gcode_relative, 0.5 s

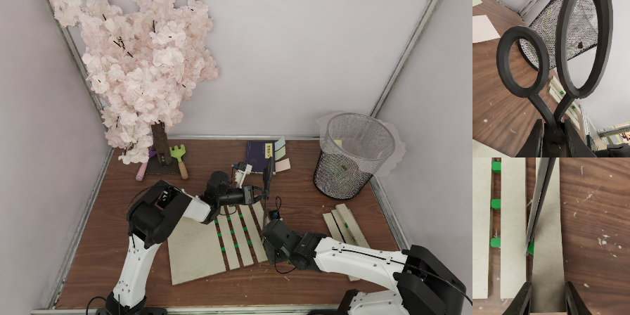R 211 -121 47, 48 12 -87, 27 -96 2, 32. L 381 -91 105, 23 -96 -14, -53 -24 81, 22. Camera -148 24 888, 66 -1 -75, 0 -100 2

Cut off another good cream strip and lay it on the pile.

T1 G91 G1 X-0.1 Y1.1 Z0.2 A0.0 B0.0 C0.0 S0.0
T2 G91 G1 X5.7 Y14.9 Z1.7 A-1.5 B4.4 C-1.0 S0.0
